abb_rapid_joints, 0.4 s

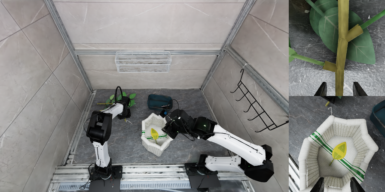R joints 56 67 71 -57 5 7, 182 -67 251, 41 45 -80, 73 -68 -1, 37. L joints -16 111 75 -41 -7 -26, 395 215 35, 24 5 -97, 19 -98 0, 37. Camera -127 77 902, 65 -3 -76, -4 -100 1
T_ROB_R: MoveAbsJ [55.7,66.5,70.6,-57.5,5.3,6.9], vmax, fine, tool0;
T_ROB_R: g_MoveTo 37.2;
T_ROB_L: MoveAbsJ [-15.9,111.4,74.8,-40.7,-6.6,-25.9], vmax, fine, tool0;
T_ROB_L: g_MoveTo 36.6;

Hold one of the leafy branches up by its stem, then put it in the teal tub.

T_ROB_R: g_MoveTo 38.3;
T_ROB_L: MoveAbsJ [-16.0,112.1,73.9,-39.6,-6.6,-26.0], vmax, fine, tool0;
T_ROB_L: g_MoveTo 36.3;
